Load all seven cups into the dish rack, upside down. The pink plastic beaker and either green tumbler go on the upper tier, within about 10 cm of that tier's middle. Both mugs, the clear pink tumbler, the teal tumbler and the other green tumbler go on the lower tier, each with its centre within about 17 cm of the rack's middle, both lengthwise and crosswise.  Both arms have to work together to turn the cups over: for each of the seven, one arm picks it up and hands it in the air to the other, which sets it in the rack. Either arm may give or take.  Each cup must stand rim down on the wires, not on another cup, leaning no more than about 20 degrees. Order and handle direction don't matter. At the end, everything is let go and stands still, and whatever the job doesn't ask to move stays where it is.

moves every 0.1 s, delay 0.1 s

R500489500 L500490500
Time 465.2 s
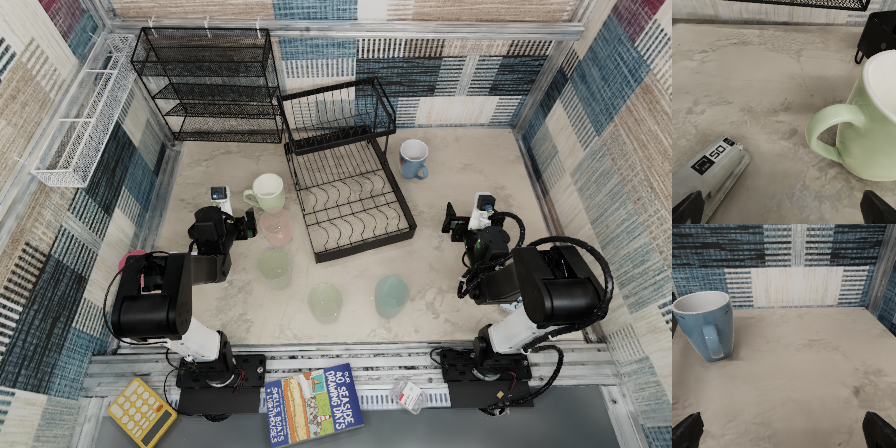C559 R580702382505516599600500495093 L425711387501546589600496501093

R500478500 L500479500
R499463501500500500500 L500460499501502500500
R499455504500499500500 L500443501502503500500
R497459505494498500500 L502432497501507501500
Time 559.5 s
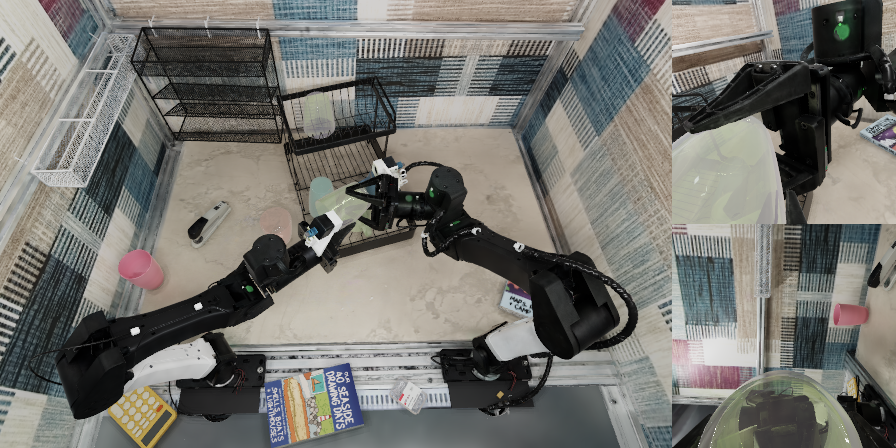C559 R500658357400498510499600503073 L503659345580500560559517421006

R500498506 L500500500501501500531
R500498504 L501500499501501501522
R501497500 L501503499
R501496498 L501504500
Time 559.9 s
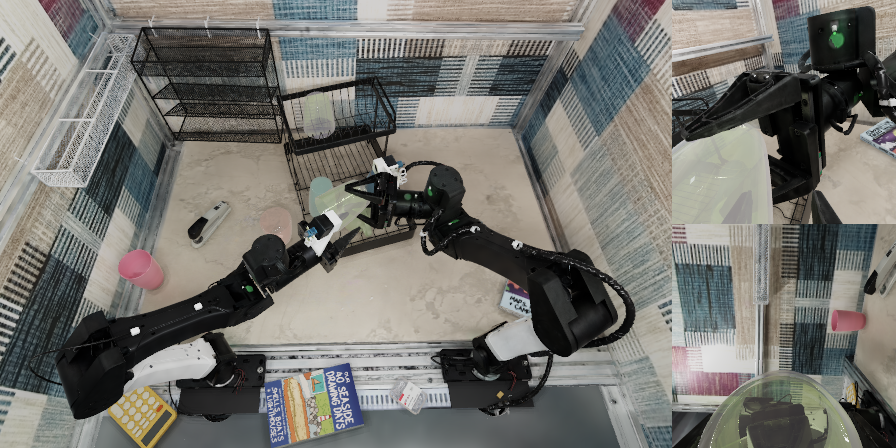C559 R500659359401499513499600502073 L503658345580498560559518421035

R501496497 L500504500
R504496501 L489505490
R508496504 L477505481
R509496505 L474506479
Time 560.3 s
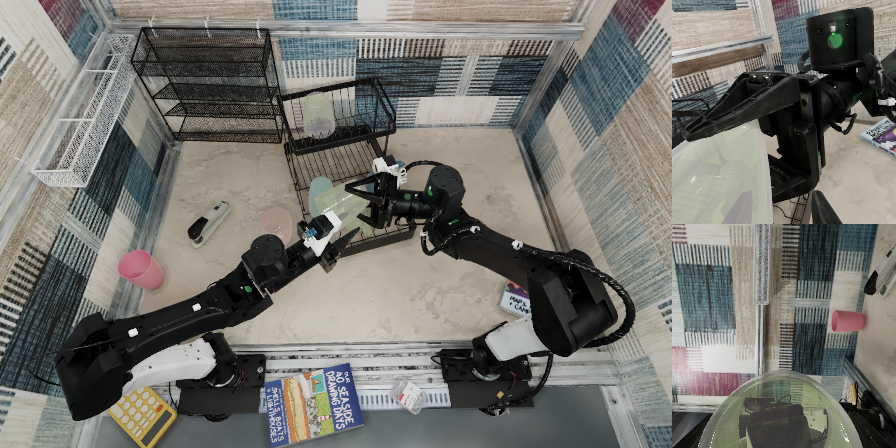C559 R500658359401499512499600503073 L502657344580497560559518421035

R513499508508501496490 L474515481492497504500
R514501509513502492490 L478527486485495508500
R514502507518504489490 L481537495479491512500
R512503502520504487490 L481538504476488513500
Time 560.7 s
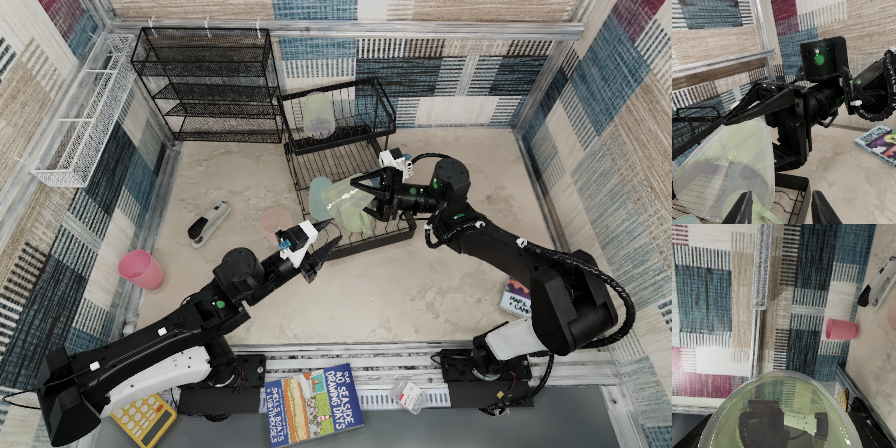C559 R504658363401502515503599510073 L493653337580495560560517422035

R511504498521504485490 L481536514475486513500
R511505498522505485490 L480534517475486512500
R512508499521506484490 L477537521474486511500
R513512499521507483490 L474539523474486511500
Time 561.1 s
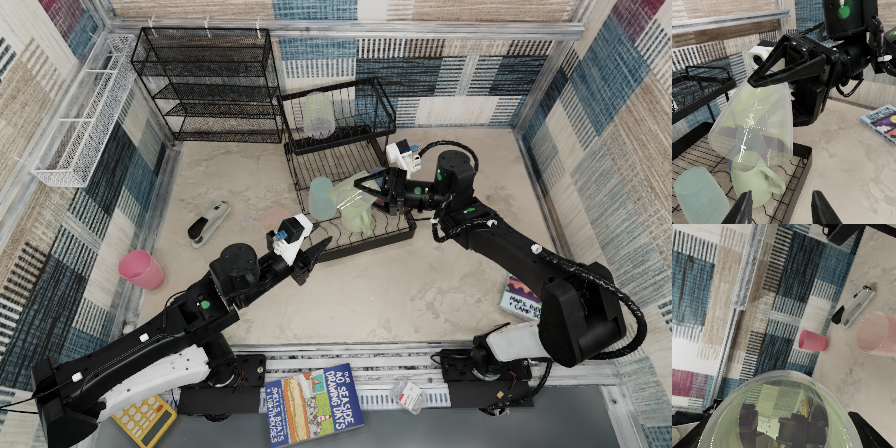C559 R507658364403512522519593532073 L487657340572515568568507427035

R514513500520507482490 L471540525474486511500
R515512499521507482490 L471538523475488510500
R516512498520506482490 L471537523475489510500
R516513497520506482490 L471536522475490509500
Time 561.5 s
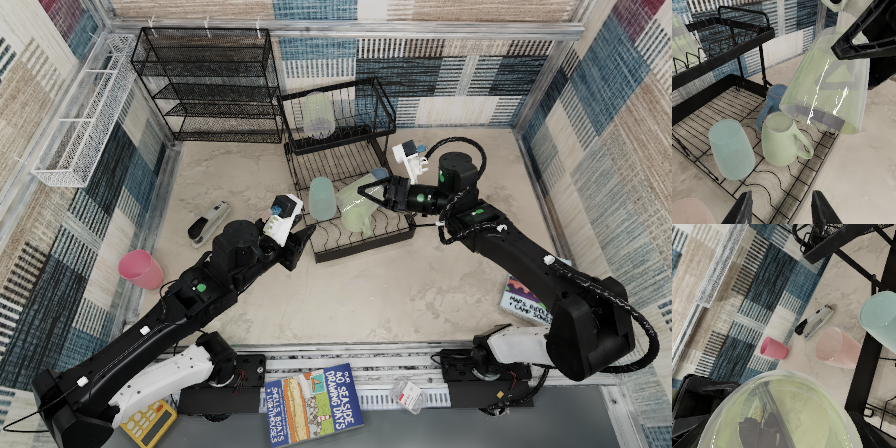C559 R511662364408523532536582545073 L479663349559534573578500437035

R517515497519505481490 L471536522475491508500
R517518497518505480490 L470535521476491508500
R513517496512503485490 L480527511482495505500
R514519496511503484490 L481525510482495505500
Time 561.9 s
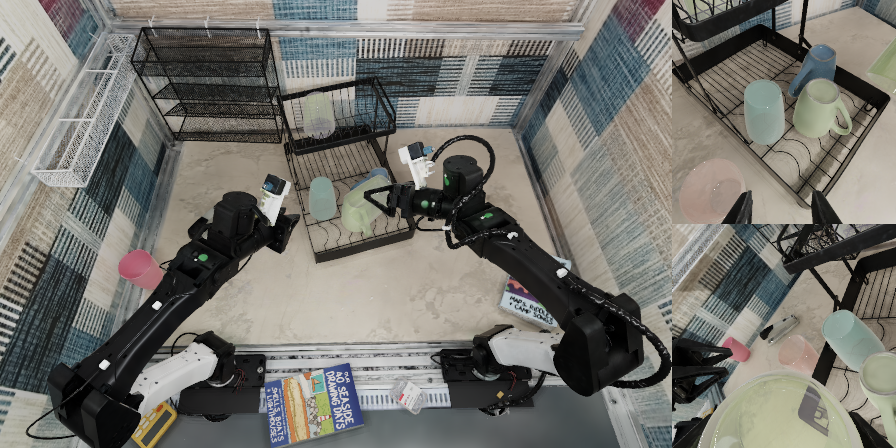C559 R516664365416532544553562558073 L468671360545555570586494449035

R516522497511503483490 L478526513481494506500
R519525498512502480490 L472526520479492508500
R521526499512502478490 L469529521478491509500
R523526502511501476490 L470530516477491509500
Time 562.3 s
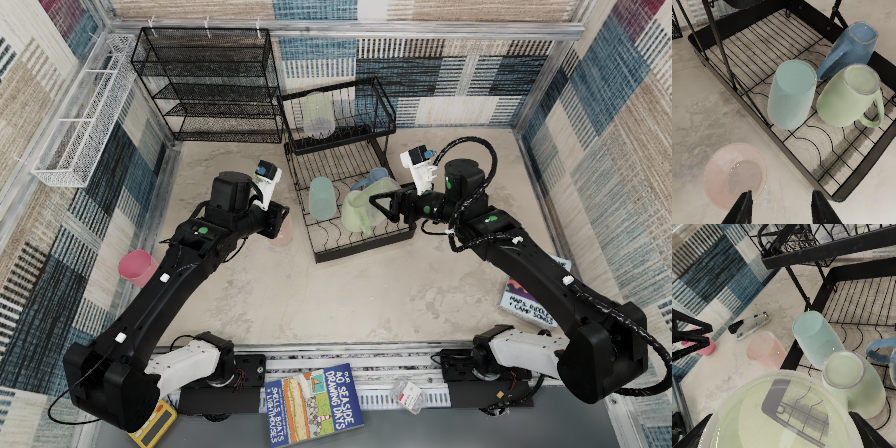C559 R520667366422538550563546562073 L462675366538566565590492456035

R524525505511500475490 L471529513477491508500
R525524509510499474490 L473528510476490508500
R525520513510497475490 L474528508476490509500
R522521518509494475490 L476529504475489509500
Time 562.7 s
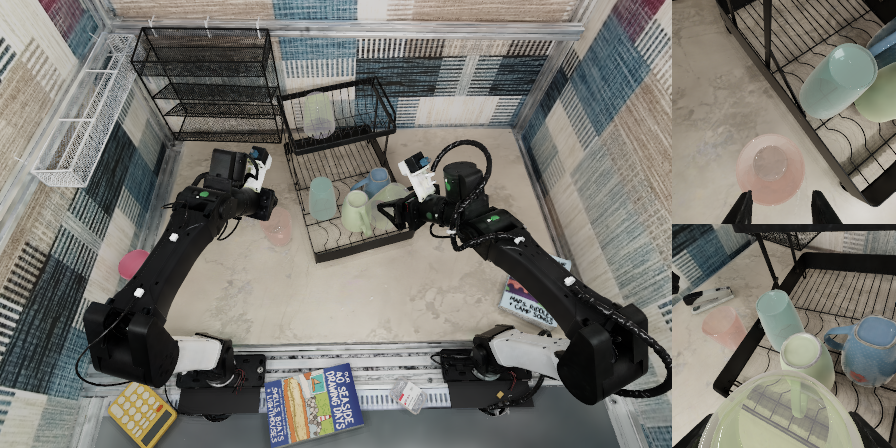C559 R526674368433550555571522567073 L454679374527579555594491467035

R519525521506492475490 L476529501475488510500
R511533522502489478490 L479529497475488510500
R505537521499487482490 L481528494477488509500
R501536517497487486490 L483526491479488508500
